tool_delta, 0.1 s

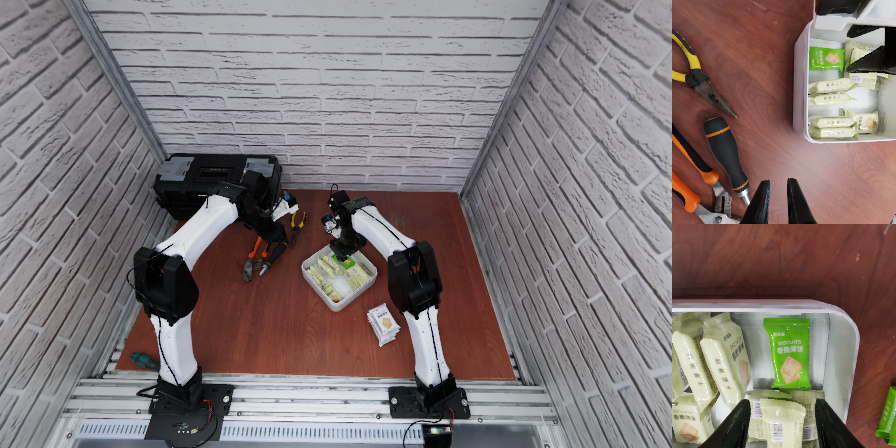R 42 825 521, -7 99 9, 77 0 64, 46. L -155 743 524, 43 89 12, 64 -21 -74, 16. Camera 900, 1 79 61, 100 -1 0

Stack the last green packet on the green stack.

R512505526492500494501 L500500500500500500499
